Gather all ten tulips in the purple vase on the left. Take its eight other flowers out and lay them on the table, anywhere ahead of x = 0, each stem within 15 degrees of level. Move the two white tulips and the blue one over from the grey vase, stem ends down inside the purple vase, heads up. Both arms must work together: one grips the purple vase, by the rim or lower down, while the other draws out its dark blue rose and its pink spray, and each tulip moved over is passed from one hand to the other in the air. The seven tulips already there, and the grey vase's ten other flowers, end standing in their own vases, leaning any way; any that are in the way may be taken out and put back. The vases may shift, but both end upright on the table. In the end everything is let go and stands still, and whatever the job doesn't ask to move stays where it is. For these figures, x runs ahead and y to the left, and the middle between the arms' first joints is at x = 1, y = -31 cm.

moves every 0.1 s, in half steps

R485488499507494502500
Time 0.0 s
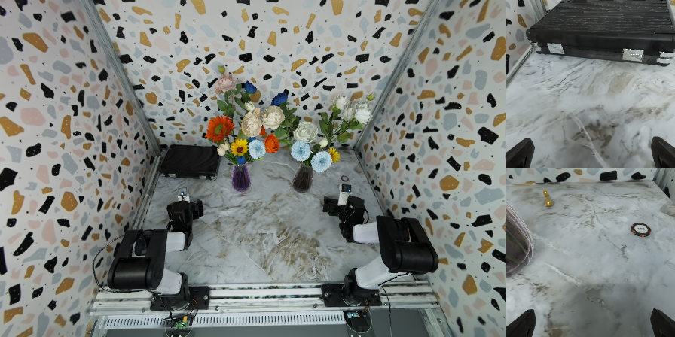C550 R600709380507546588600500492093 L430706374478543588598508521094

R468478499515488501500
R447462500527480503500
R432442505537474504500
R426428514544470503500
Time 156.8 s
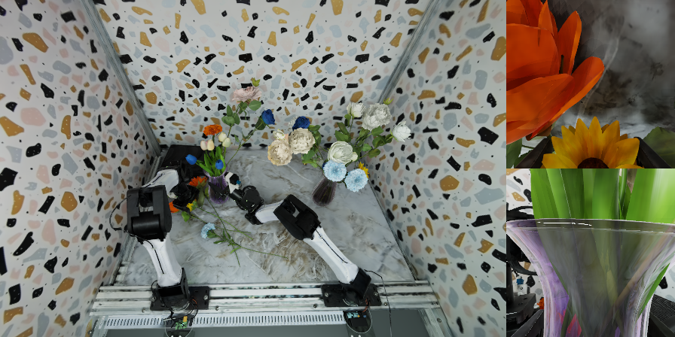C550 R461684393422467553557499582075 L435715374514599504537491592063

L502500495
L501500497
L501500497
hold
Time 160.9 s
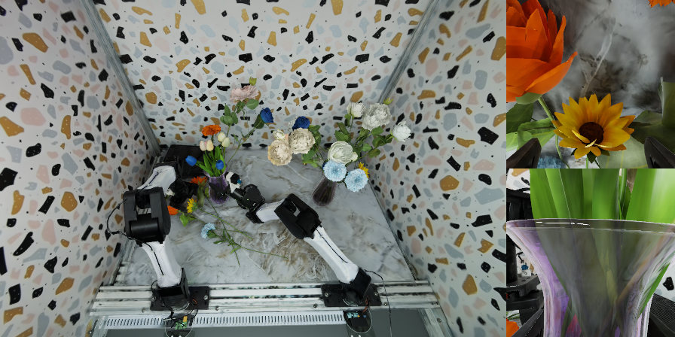C550 R461684393419468549552498585075 L434707374515599506537489592082

R497498499498476501500 L490400495525504498500
R497498497499474503500 L490408495535508496500
R496500495501470502500 L490412495543510495500
R495500493501468502500 L489418500549510495500
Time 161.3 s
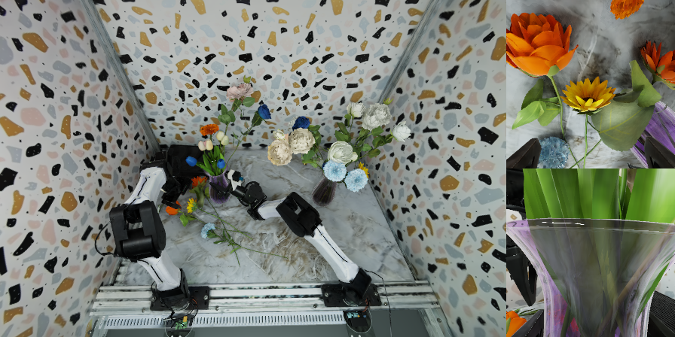C550 R461684394414468541543499590075 L431693371516596521537474589082

R495500491501466502500 L491422510553512494500
R494500489500466500500 L492426518555512493500
R495500487500466500500 L494426525557514494500
R495500485500466500500 L497424529560516495500
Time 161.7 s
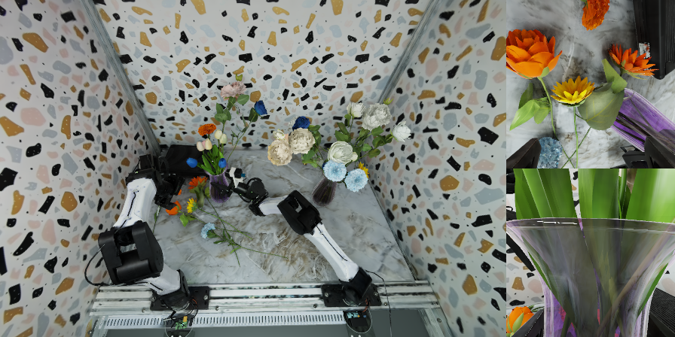C550 R461684394410467529531500595075 L429684371520588542537453580082

R495500485502466499500 L499424532562518495500
R494500483502464499500 L500424534562518495500
R493500481502466499500 L500424536564518496500
R495500481502466499500 L503422537564520496500
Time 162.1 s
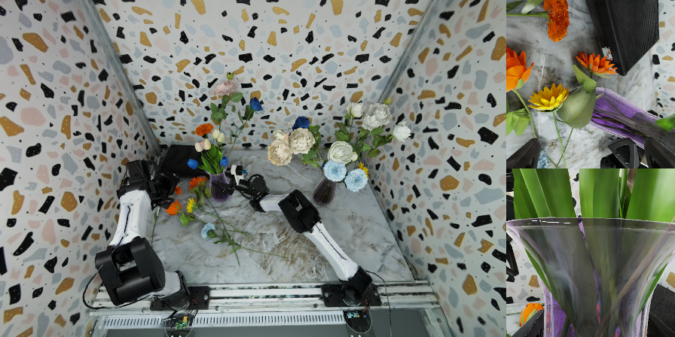C550 R461684394407467518519500598075 L427677372526574562538433564082

R495502481502468499500 L505420538567520497500
R494502479502470499500 L505416543568520499500
R494502479502476499500 L507416542568522499500
R495502481502484499500 L507412542570522500500
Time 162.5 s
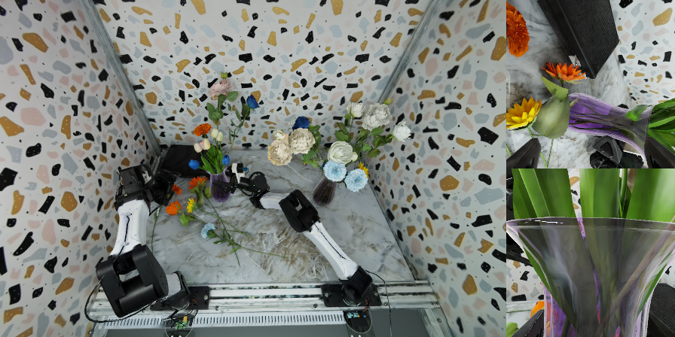C550 R462684395406467510511501599075 L427671376532556576538418544082

R496502482502488499500 L509410542571522502500
R496502482504488499500 L512408540571524502500
R496502482504488499500 L514404540569524503500
R496502482502490499500 L514404540567524504500
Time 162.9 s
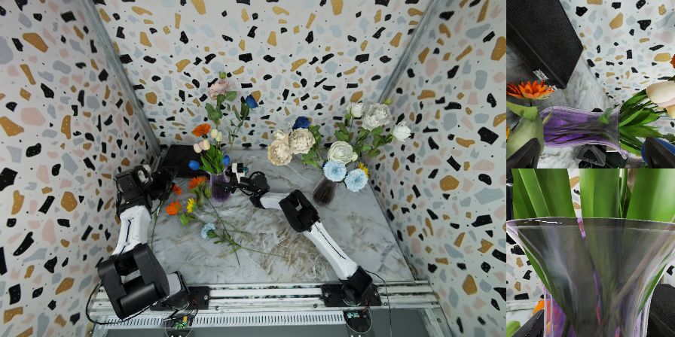C550 R462684394406467508508500600075 L428664380539534586539409518082

R496502484502492499500 L518412538563524505500
R497500486 L518420538560526506500
R496500489 L524422536558526507500
R497500491 L530420536557528509500
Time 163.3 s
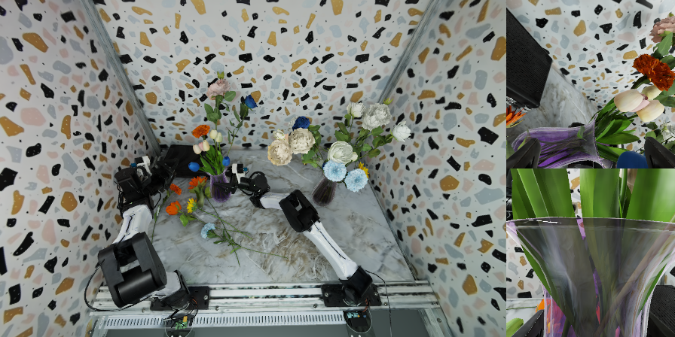C550 R462684393406467506507499600075 L428657386547514587539408494082

R497500492 L536422536557530511500
R496500495 L541422536558532513500
R497500497 L543418536558534513500
R497498497 L539408533560532514500
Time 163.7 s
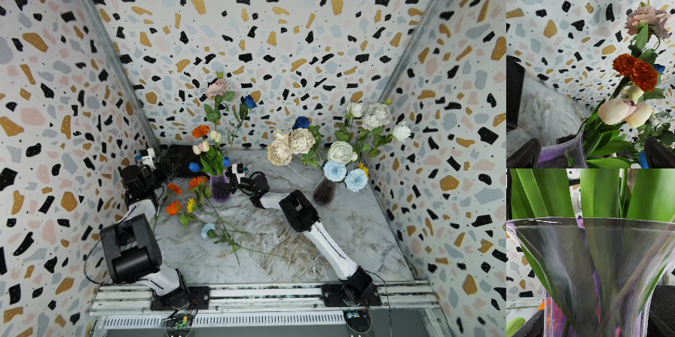C550 R462684393406467505506499600075 L432654393558499581537411473082

L532412518552524515500
L530420513548520515500
L529428509543520512500
L528438513540518511500
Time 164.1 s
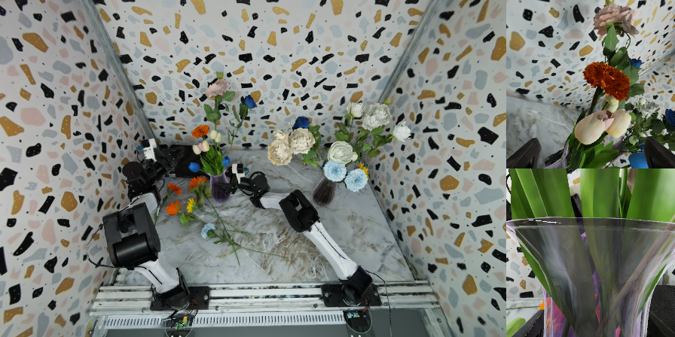C550 R462684393406467505506499600075 L435647396566488574536419455082

L526450512535516509500
L520458503529512509500
L520456503526510508500
L518458504526510508500
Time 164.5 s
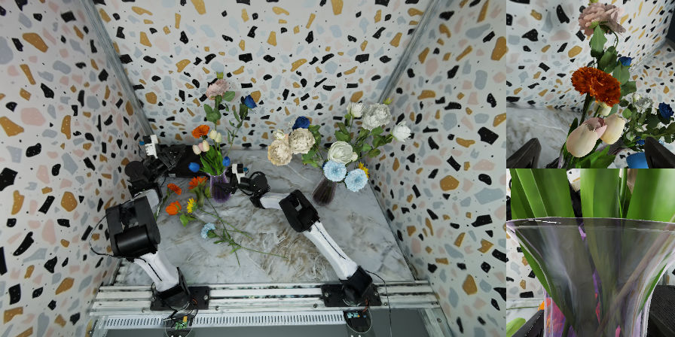C550 R462684393406467505506499600075 L437644398569482570535423446082

L520460508526512508500
L520466510524512508500
L519470506522510507500
L517472500517508507500
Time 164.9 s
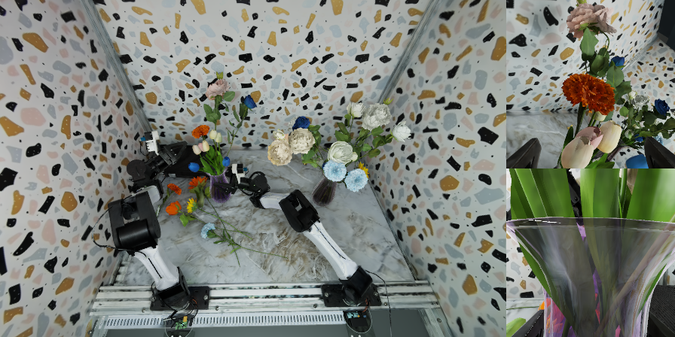C550 R462684393406467505505499600075 L438642400572479566534427440082

L514476497515506505500
L510480499512504504500
L510482499512504504500
L509482501512502504500
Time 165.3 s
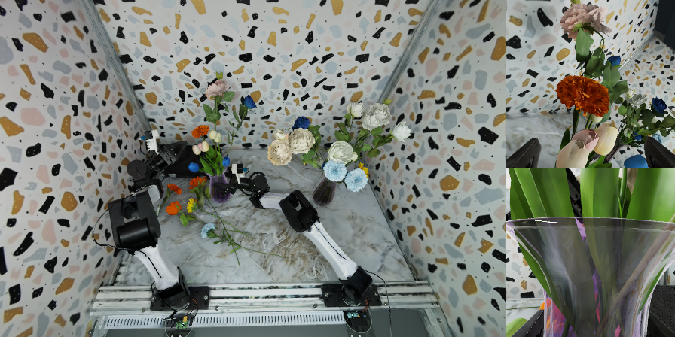C550 R462684393406467505505499600075 L439640400573478564533429438082

L509486501510502503500
L506492500505502502500
L502496499
hold
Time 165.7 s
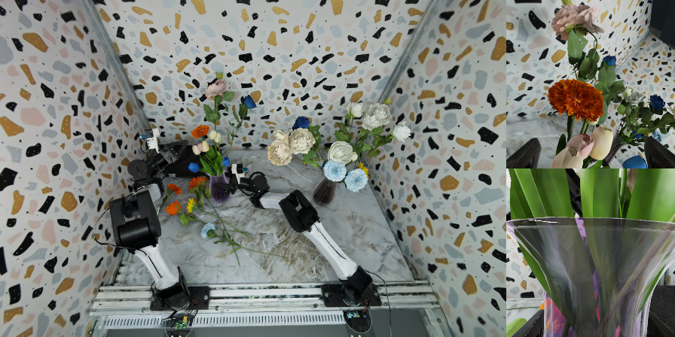C550 R461684393406467505505499600075 L440639399574477563534432435082

hold
hold
L505502513494506500500
L513500525487514500500
L523502541477524502500
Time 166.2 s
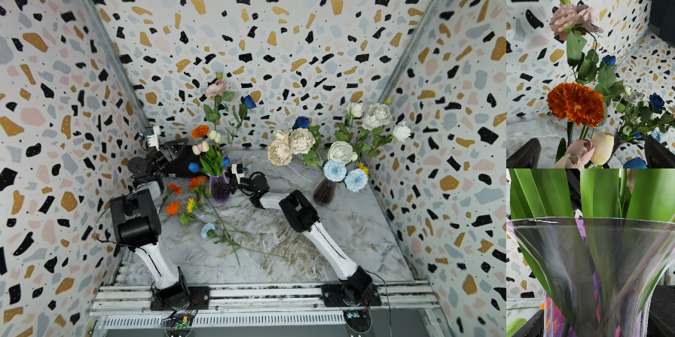C550 R461684392406467505505499600075 L440638402577478560532432434082

L530506549468530501500
L538512552462534501500
L540518552460534500500
L532522535465524498500
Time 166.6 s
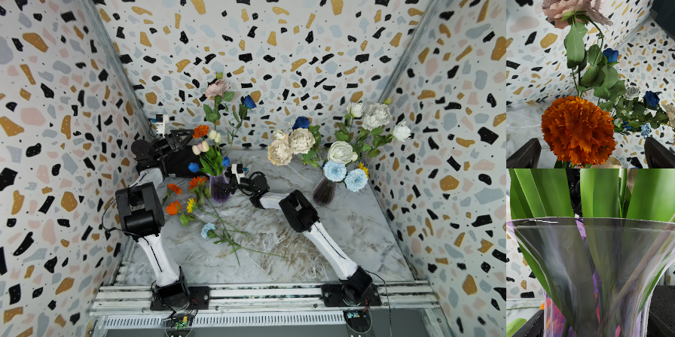C550 R461684393406467505505499600075 L446636410586486549523426437082

L531522527471516497500
L531518521478510497500
L531508521487506498500
L528508520491504499500
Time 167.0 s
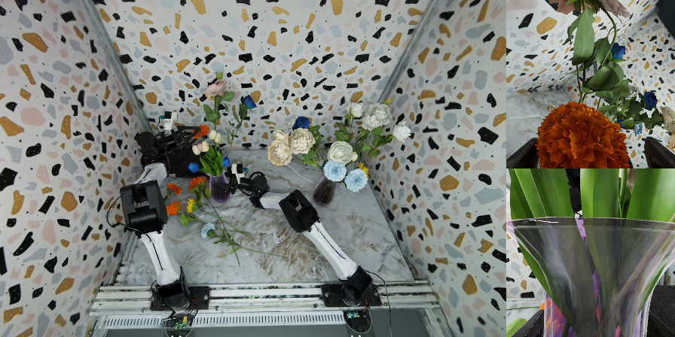C550 R461684393406467505505499600075 L451637413589489544519420442082

L516510515494500500500
L510510516494498500500
L510506516
L512502517
